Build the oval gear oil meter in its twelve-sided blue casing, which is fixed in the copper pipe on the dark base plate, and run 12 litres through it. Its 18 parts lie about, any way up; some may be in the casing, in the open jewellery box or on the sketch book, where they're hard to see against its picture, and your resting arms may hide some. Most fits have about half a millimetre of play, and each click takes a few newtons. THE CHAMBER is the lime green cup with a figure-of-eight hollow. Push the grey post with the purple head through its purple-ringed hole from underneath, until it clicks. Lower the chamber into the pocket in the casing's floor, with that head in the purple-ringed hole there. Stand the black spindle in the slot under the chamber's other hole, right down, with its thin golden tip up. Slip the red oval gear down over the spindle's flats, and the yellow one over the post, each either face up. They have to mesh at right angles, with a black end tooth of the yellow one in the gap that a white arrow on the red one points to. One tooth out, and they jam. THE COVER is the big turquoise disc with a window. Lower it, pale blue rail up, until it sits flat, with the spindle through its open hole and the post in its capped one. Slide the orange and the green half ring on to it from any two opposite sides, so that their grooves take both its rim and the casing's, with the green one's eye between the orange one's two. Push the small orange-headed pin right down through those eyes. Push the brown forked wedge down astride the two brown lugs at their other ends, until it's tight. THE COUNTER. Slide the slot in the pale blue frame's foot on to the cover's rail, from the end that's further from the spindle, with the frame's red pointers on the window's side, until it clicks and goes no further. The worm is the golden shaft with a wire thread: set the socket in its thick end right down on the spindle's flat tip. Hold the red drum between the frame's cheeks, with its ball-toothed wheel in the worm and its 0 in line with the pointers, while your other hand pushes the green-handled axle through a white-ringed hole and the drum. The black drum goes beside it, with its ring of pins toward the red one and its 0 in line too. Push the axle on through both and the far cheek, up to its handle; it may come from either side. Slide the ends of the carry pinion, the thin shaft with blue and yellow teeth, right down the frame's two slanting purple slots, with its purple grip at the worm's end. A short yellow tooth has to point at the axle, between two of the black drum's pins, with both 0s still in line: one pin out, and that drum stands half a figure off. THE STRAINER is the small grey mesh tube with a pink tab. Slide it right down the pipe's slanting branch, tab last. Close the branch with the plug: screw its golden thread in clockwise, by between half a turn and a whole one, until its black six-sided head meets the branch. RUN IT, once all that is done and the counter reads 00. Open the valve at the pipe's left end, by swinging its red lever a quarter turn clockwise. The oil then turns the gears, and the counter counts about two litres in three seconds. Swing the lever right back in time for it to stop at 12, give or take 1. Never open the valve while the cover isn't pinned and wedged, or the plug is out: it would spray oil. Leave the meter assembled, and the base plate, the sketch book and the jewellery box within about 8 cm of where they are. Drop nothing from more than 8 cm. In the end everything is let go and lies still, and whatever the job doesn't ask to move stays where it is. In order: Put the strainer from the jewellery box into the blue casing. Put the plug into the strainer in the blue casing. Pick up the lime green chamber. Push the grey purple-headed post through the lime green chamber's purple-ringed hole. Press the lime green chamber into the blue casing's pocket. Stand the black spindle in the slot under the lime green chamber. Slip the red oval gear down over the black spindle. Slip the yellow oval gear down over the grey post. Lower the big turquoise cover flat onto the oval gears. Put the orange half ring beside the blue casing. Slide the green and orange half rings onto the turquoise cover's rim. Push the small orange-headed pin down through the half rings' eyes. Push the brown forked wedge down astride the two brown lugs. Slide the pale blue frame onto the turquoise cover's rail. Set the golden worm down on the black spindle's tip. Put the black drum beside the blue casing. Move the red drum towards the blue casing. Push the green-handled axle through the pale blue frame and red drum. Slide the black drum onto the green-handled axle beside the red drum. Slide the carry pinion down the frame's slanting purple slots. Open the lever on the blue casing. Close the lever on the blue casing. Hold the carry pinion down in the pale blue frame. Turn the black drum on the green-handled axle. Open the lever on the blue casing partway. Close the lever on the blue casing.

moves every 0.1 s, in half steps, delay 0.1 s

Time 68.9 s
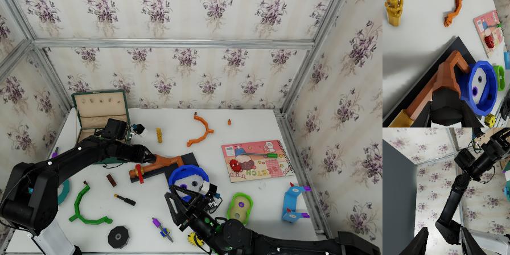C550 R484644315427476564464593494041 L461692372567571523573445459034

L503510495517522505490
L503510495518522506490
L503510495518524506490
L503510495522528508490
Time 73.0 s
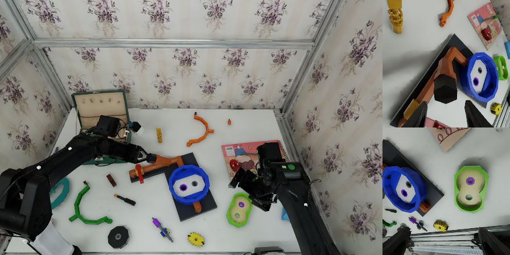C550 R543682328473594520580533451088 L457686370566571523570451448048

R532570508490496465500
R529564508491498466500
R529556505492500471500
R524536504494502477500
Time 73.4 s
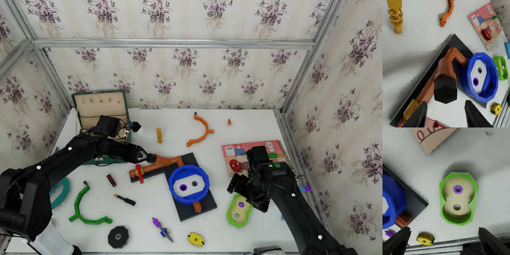C550 R545693329486598513586519453088 L457686370566571523570451448048

R521530501494502479500
R517528499494502482500
R516530495491504482500
R517530492489504483500
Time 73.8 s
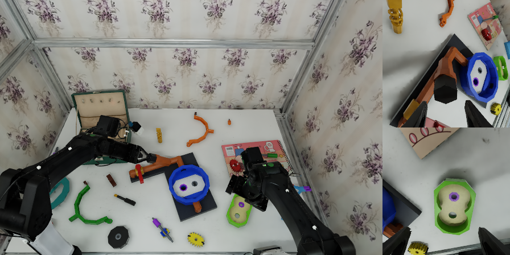C550 R546697330493599512588512455088 L457686370566571523570451448048

R517528492492504483500
R517526492492504483500
R515526490492504483500
R515522490492504486500
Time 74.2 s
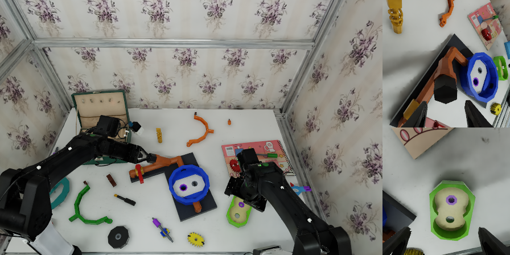C550 R547700330498599510589507455088 L457686370566571523570451448048

R515516490494506489500
R515510490495506491500
R514508489494506492500
R513508487494504492500
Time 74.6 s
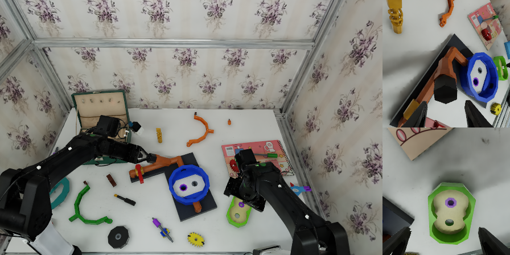C550 R547701331500599510589505455088 L457686370566571523570451448048

R513508487494504492500
R511508489494504492500
R508506491495502494500
R505502493
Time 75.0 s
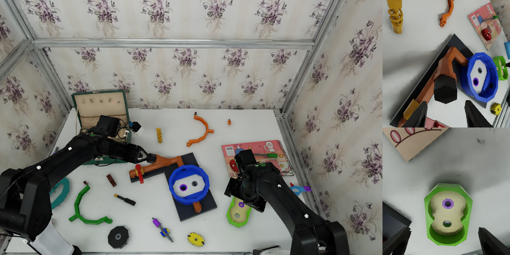C550 R548702330502600509588502453088 L457686370566571523570451448048

R502500493
R501500494
R499500496
hold
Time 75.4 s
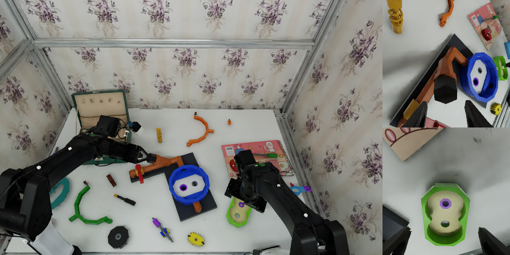C550 R549702330504600508588501453088 L457686370566571523570451448048

hold
hold
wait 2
R501518502
R502534503501502502500
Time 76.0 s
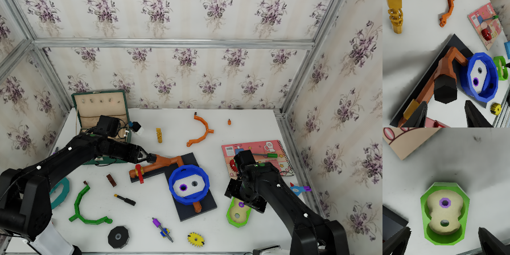C550 R549703329504600508588500453088 L457686370566571523570451448048

R504534505
R501532512
R499526518507502502500
R498526517507500502500
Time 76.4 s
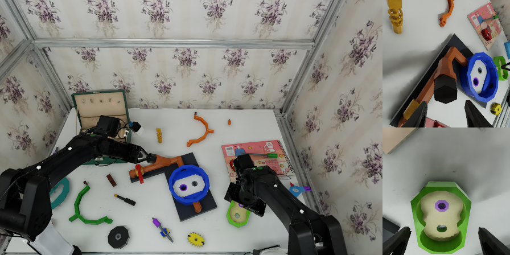C550 R549708328505600506588499453088 L457686370566571523570451448048

R500524516505502503500
R500520516507502502500
R500518516505502503500
R498516514
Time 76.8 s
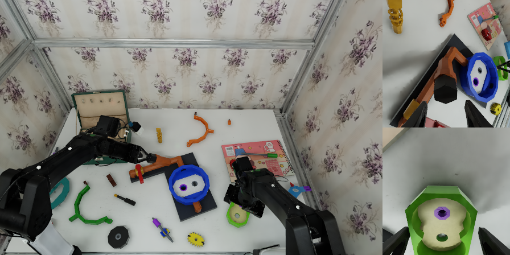C550 R549712328505600506588499453088 L457686370566571523570451448048

R498516514
R500516513
R501510512
R500506510
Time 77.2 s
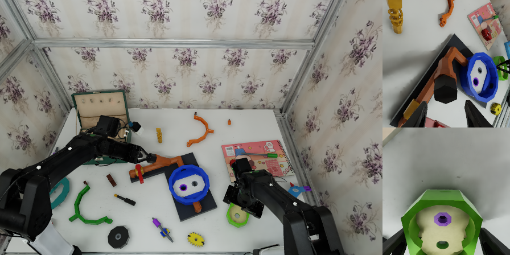C550 R549714329505600506588499453088 L457686370566571523570451448048

R499502511
R499502508
R499502508
R501502507
